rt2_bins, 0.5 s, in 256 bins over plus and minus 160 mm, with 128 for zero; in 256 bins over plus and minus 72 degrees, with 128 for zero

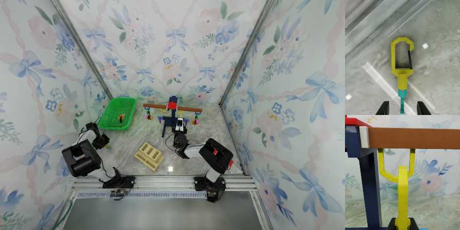R 358 -114 240, 98 -15 12, -15 -99 2, 12. L 250 477 63, 14 16 -98, 78 -63 1, 31. Camera -121 -56 898, 63 0 -78, 0 -100 0

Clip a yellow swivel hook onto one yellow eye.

0 128 128 128 128 128 128 255 130 129 129 129 128 128 165
